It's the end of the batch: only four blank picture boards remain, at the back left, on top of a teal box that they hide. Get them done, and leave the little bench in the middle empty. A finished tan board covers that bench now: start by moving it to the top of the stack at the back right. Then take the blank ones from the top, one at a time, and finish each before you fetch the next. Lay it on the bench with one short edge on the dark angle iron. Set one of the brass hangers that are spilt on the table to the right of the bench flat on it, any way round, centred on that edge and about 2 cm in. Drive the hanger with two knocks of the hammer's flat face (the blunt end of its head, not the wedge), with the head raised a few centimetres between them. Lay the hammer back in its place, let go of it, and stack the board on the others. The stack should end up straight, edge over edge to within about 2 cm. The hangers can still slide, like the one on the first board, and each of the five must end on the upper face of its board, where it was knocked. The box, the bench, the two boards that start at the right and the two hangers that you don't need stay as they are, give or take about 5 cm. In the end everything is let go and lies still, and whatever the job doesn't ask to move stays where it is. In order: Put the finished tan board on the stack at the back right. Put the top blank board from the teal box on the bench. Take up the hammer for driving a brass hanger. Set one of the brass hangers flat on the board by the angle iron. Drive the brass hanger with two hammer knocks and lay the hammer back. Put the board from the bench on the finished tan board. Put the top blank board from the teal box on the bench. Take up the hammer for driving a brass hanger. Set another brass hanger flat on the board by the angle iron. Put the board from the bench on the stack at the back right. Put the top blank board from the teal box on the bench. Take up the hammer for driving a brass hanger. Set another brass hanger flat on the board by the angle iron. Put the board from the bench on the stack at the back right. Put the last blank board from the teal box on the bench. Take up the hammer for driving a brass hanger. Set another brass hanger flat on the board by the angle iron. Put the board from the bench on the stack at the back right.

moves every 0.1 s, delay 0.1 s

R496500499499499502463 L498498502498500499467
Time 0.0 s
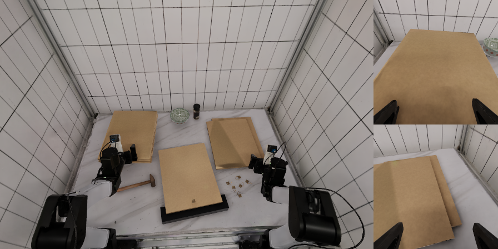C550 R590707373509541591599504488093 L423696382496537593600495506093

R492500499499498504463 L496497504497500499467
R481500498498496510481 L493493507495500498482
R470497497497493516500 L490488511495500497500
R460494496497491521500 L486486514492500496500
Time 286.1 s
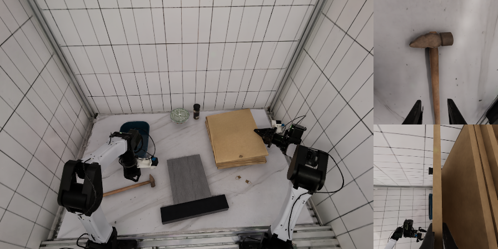C550 R588702408422514561517599499011 L439713349504599484527484405031

R501503501
R502502502
R501503502501501495529
R501503503501501492529
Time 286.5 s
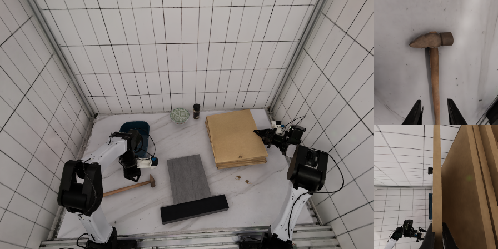C550 R588702408422514561517598499018 L439713349504599484527484405031

R502505505502501486515
R503503508503501480500
R503501510505500475500
R503501511506500472500
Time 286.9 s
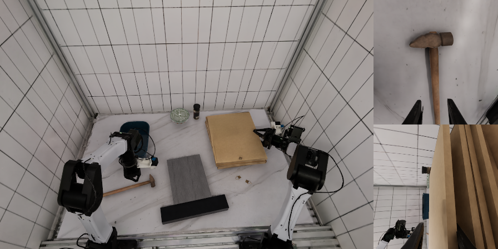C550 R588705408424524561529596500039 L439713349504599484527484405031

R502502510506500470500
R501501509505500470500
R502498509506500470500
R502497510505500470500
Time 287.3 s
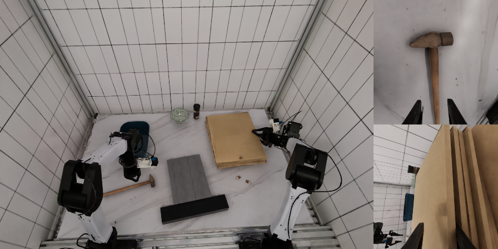C550 R589708410429536561548588504039 L439713349504599484527484405031

R507497508504500475500
R511497507502501480500
R516497505501501486500
R518496503500501491500
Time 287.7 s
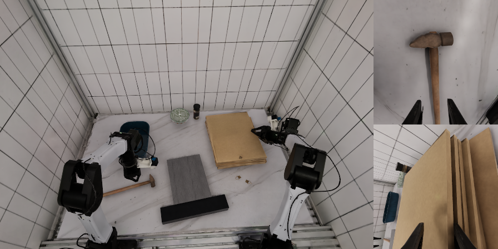C550 R590708412437547562565575508039 L439713349504599484527484405031

R520496503500501494500
R519498502499500496500
R515494493497501498500
R509491484494501500500
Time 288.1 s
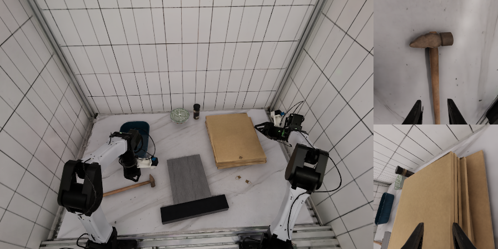C550 R594702415440547565569571513039 L439713349504599484527484405031

R499485474492500501540 L500500500500500500540
R493475470493500501540 L500500499500500500540
R493473473496500500534 L500500500500500500540
R493475473496500500514 L500500499500500500523
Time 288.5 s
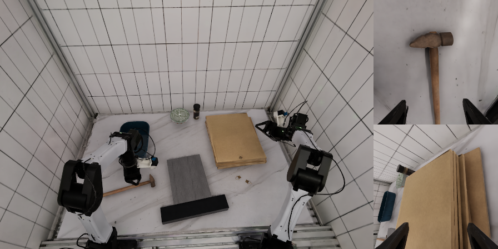C550 R594697410440548564569571512085 L439713349504599484527484405079

R494484475495501500507 L500500500500500500513
R494492475493501501500
R494495476493501501500
R495494479495501501500
